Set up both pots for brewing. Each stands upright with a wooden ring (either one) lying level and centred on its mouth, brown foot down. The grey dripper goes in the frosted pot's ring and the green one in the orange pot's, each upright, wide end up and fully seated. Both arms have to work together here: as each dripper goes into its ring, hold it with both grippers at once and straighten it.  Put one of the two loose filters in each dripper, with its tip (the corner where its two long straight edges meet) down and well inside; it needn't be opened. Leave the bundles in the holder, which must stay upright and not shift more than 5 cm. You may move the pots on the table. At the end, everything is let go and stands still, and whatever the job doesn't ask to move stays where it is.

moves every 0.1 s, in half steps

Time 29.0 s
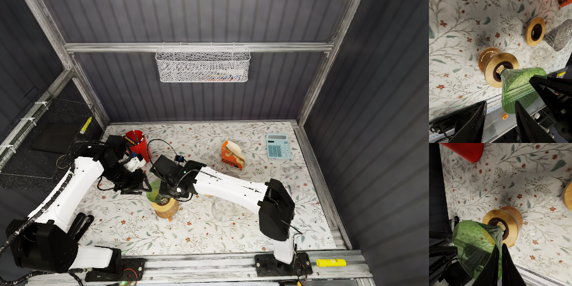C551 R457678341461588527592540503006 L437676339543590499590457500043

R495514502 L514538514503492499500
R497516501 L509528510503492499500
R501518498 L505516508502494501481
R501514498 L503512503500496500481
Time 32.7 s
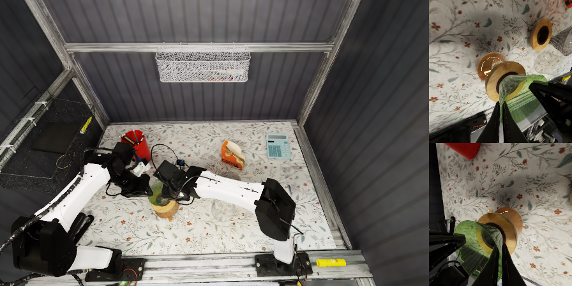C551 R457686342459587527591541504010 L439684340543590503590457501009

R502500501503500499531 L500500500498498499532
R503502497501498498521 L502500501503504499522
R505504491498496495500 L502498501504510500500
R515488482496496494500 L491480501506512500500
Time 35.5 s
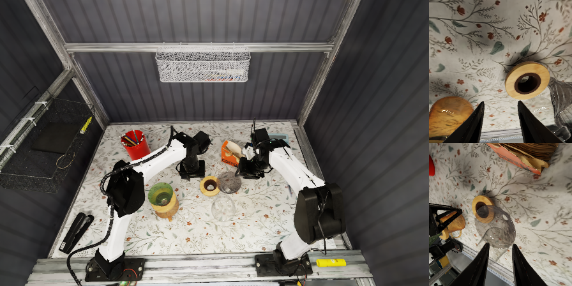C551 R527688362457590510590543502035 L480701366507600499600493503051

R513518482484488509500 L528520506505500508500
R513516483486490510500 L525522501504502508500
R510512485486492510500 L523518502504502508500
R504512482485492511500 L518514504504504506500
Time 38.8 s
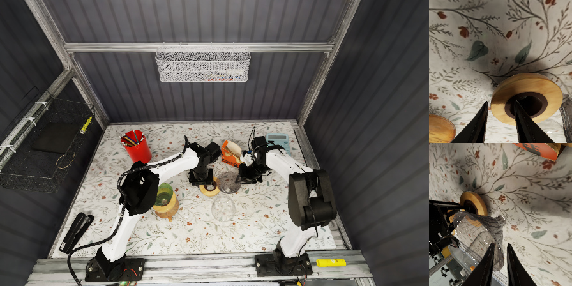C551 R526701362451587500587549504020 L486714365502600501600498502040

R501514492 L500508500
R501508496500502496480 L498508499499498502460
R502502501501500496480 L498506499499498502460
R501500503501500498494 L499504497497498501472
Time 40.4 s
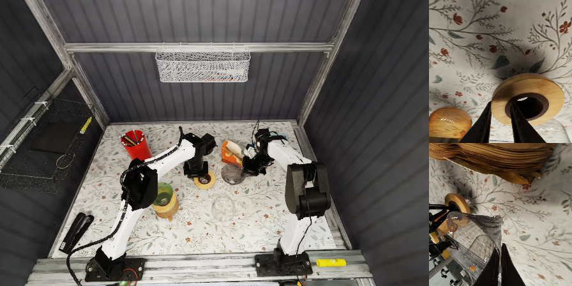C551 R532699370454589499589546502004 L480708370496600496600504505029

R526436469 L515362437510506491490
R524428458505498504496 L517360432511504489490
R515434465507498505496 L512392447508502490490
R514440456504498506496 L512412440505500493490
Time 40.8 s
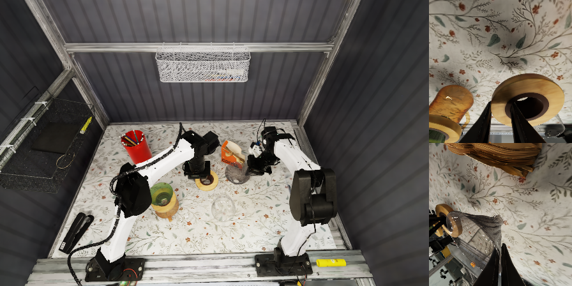C551 R535692366454589501589546503004 L483695361499600499600501502029

R517448444 L516424434502498494490
R521448433 L523420421504498495490
R515454448 L520424435505500491490
R515450450500498504496 L525430434505500491490
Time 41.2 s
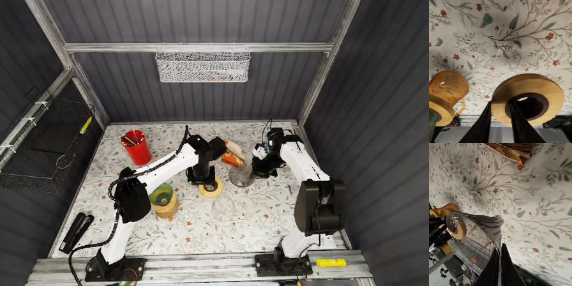C551 R538687360454589501589546502004 L488691352498600499600502501029

R517450449500498506496 L530442437505498491490
R522448442498498506496 L535450434505496491490
R517452449 L531452441505498491490
R513456454500496506496 L528460453505498491490
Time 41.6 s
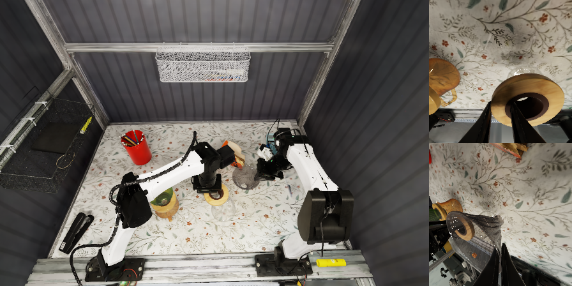C551 R542681354454589501589546502004 L494690343497600499600503501029

R511460459498496506496 L522464470506496489490
R511460464500498506496 L522470476506496489490
R509460469502498505496 L520474482504498489490
R507458475504498506496 L522474482504500489490
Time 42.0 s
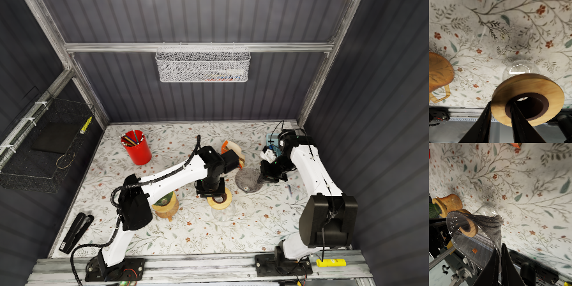C551 R544679350454589499589546502004 L496691340497600499600503503029

R506460479504498506496 L521476484504500491490
R505462481504498506496 L520480486504500491490
R504462482504498506496 L520482486503500493490
R503462482504498506496 L520486486503500493490
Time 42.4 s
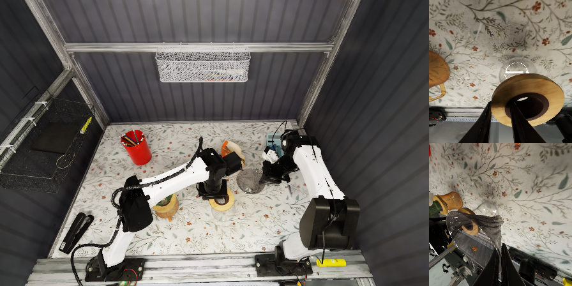C551 R545677348454589498589546502004 L498691338498600500600502503029

R504462484504500506496 L519486488503500493490
R501466485504500506496 L515486493503502493490
R498470489504500506496 L510486495502502494490
R497472490505498504496 L508486496
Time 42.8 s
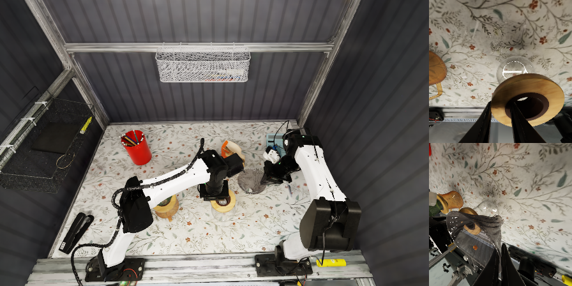C551 R546676348454589498589546502004 L500691337499600500600501503029

R496474492505498504496 L508486496
R496474492507500505496 L508484496
R496478494504500506496 L506484496
R496484494 L505486498
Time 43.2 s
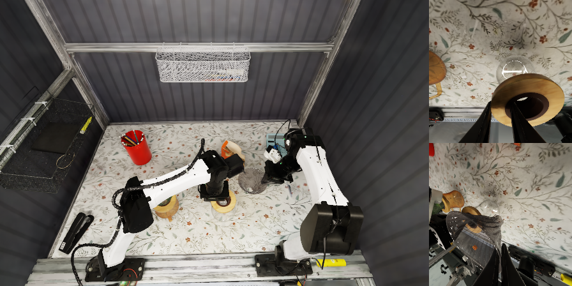C551 R546673347454589500589546503004 L500691337499600500600501503029

R494492498 L504486500
R494498500 L504486500
R495500502 L504486501
R497502503 L504486500
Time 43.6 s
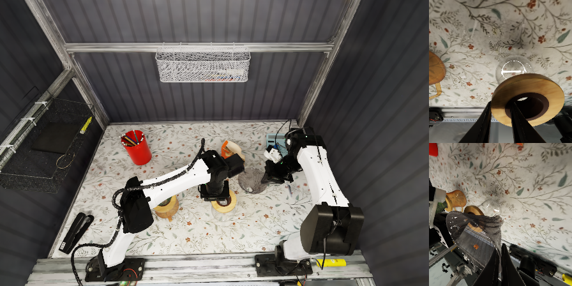C551 R546673346453588500588547503004 L500691337499600501600501503029

L503488499
L501492498
R501504503 L499494497
R501504503 L499494497
R501504503 L499494497
L498494499
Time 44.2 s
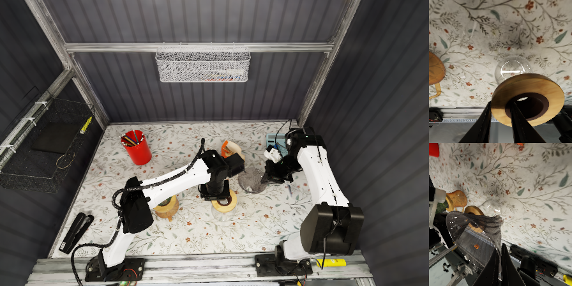C551 R546673346452588500588548503004 L501690337500600501600500503029

L498494499
hold
hold
hold
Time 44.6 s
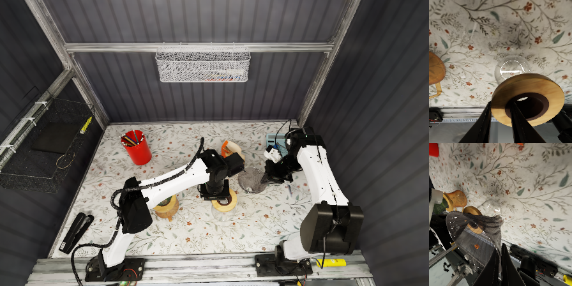C551 R546673347452588500588548503004 L501689337501600502600499503029

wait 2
L499514502
L499526504
L499534504
L500538504
L504530506
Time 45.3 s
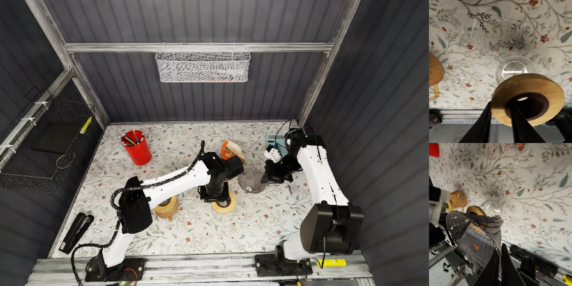C551 R546673347452588500588548503004 L500693337499600501600501503029

L506524507
L504516506
L502512505
L500508504
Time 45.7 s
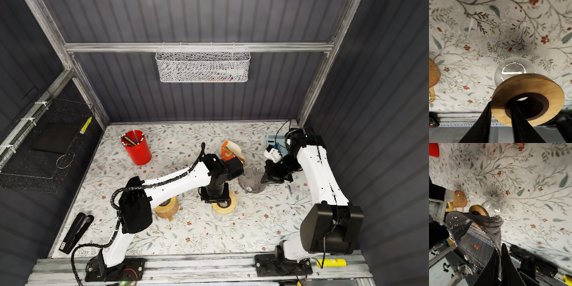C551 R546673347452588500588548503004 L501695337500600501600500503029

L500508504
L499506504
L499506504
L499506504500500500516
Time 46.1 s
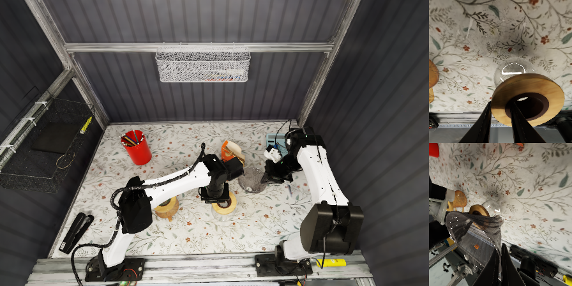C551 R546673347452588500588548503004 L501695337500600501600500503029

L499502502500500500516
L499484502501500498514
L498466499
L492444499499500485500
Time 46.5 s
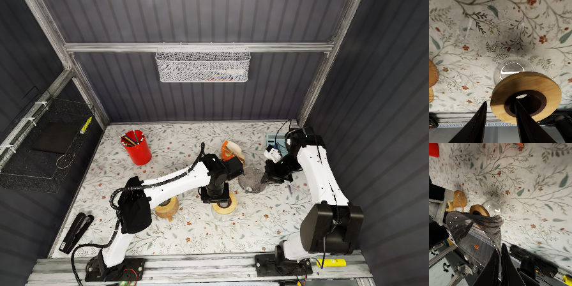C551 R546673347452588500588548503004 L501694337502600501600498502043

L487426500500500470500
L475418497500500460500
L473420503500500453500
R486496493 L481428506501502451500
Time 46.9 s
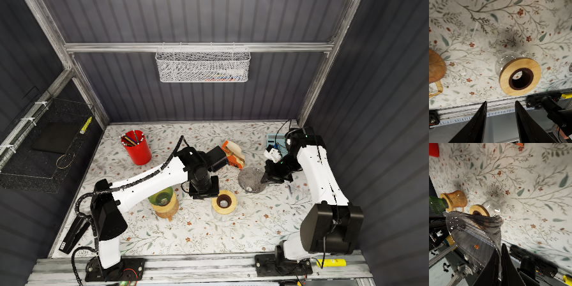C551 R546673347452588500588548503004 L495680336521598502598479504043

R471492487 L489434507501504451500
R450482479 L494434504499504451500
R436470472 L494430504499506451500
R425470467 L504452506501506464500
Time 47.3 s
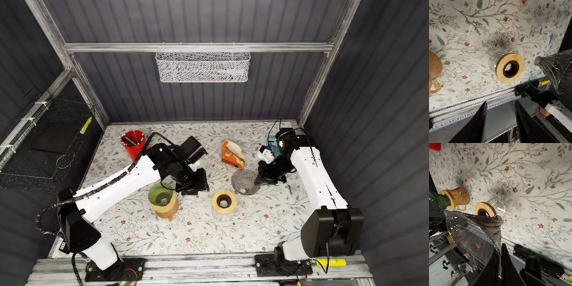C551 R538671344452588498588548505004 L489668336542591503590458504043

R428476469502508501496 L515474506500506477500
R436484476502510501496 L522498504500506487500
R462492488501512498496 L521510508498504495500
R472502496503512499496 L517508506
